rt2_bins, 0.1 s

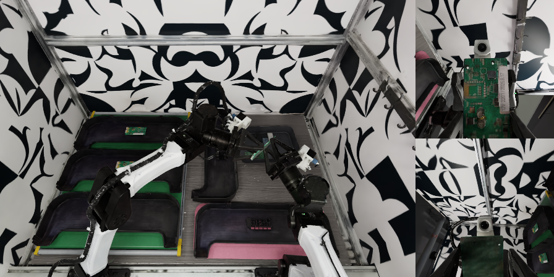R 322 -245 317, 89 43 16, 11 12 -99, 55. L 304 -199 320, -28 -95 -11, -12 -8 99, 47. Camera -104 -43 911, 61 -1 -79, -1 -100 1

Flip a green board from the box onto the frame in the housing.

0 128 128 128 128 128 128 47 128 128 128 128 128 128 146
